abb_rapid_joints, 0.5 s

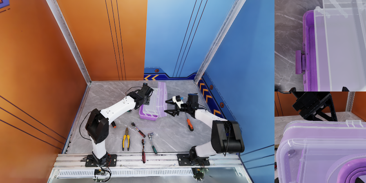R joints -1 85 43 2 -75 -39, 308 -147 181, 21 96 -16, 98 -21 0, 79. L joints -44 104 90 -38 -16 -24, 377 9 180, 61 -19 -76, -26 -97 4, 50. Camera -142 63 873, 65 0 -76, -1 -100 -1
T_ROB_R: MoveAbsJ [-1.1,85.1,42.5,1.7,-75.4,-39.0], vmax, fine, tool0;
T_ROB_R: g_MoveTo 78.8;
T_ROB_L: MoveAbsJ [-44.0,103.7,89.7,-38.4,-15.8,-24.0], vmax, fine, tool0;
T_ROB_L: g_MoveTo 50.1;

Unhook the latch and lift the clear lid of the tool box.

T_ROB_R: MoveAbsJ [-0.7,85.6,41.9,1.6,-75.4,-40.7], vmax, fine, tool0;
T_ROB_R: g_MoveTo 72.9;
T_ROB_L: MoveAbsJ [-46.8,107.1,85.6,-31.6,-19.0,-27.8], vmax, fine, tool0;
T_ROB_L: g_MoveTo 31.9;
